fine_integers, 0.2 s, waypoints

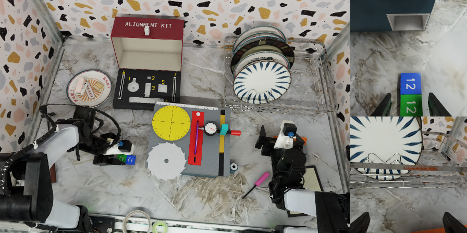R 351 -310 88, 96 -9 -26, -8 -100 5, 93. L 231 211 40, -2 -64 -77, -100 3 0, 48. Camera -7 22 887, 43 2 -90, 8 -100 1
35060,-30972,8778,24274,-450,18468,9320,23095,21064,3972,17835,-18456,6492,4753

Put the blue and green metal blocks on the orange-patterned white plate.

35065,-30966,8799,24275,-477,18486,9320,23139,21039,3849,17870,-18476,6510,4800
